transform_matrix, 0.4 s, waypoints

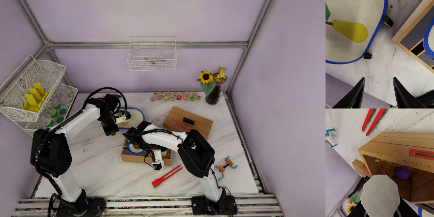R 258 -83 108, 32 -50 -81, 17 87 -47, 31. L 349 202 125, 16 6 -99, -88 -45 -17, 55. Camera -125 -61 881, 63 -2 -77, -2 -100 0
right matrix: -0.932 0.173 0.318 0.258 -0.009 0.868 -0.497 -0.083 -0.362 -0.466 -0.808 0.108; gripper: 0.031
left matrix: 0.458 -0.875 0.156 0.349 -0.889 -0.454 0.065 0.202 0.014 -0.168 -0.986 0.125; gripper: 0.055

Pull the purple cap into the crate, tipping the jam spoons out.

right matrix: -0.938 0.156 0.308 0.254 -0.032 0.849 -0.528 -0.091 -0.344 -0.505 -0.791 0.109; gripper: 0.020
left gripper: 0.057
